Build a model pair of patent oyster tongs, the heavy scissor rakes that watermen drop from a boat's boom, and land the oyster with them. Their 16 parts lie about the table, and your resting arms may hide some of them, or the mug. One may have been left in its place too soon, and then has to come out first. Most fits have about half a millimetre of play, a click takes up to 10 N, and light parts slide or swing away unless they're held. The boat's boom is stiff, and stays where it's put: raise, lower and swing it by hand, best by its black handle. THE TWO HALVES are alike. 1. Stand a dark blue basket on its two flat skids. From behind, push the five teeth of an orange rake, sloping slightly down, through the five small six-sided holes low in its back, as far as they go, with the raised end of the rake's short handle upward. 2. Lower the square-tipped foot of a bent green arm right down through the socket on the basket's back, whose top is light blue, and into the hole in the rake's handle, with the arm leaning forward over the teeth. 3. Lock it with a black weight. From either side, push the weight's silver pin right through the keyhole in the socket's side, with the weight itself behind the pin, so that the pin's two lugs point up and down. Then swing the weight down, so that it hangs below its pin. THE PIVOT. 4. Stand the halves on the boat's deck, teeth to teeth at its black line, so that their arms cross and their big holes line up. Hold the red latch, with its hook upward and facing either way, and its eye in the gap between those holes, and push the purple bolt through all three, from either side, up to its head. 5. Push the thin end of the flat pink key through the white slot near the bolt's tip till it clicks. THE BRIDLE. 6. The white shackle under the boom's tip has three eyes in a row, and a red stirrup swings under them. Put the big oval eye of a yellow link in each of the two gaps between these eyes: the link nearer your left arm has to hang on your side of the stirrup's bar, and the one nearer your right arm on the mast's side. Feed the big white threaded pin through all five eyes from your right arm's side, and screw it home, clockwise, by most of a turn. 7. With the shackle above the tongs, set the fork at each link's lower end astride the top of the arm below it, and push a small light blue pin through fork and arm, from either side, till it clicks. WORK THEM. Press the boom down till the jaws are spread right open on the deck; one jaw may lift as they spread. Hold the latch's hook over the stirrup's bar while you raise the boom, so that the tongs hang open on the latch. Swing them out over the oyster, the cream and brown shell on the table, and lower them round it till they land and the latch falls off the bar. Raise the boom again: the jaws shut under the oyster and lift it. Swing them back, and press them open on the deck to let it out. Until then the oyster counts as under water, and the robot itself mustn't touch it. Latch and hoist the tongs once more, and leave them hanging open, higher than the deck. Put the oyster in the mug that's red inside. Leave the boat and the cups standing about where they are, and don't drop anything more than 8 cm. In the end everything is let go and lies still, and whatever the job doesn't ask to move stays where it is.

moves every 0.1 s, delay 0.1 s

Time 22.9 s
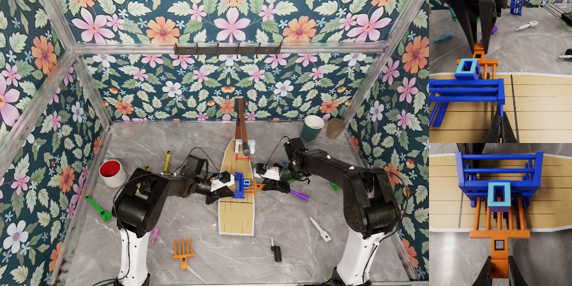C551 R546714369439579503506501600018 L519713361591541496495501400004

R486503501
R486503501
R486503501
R486503501
R488502501
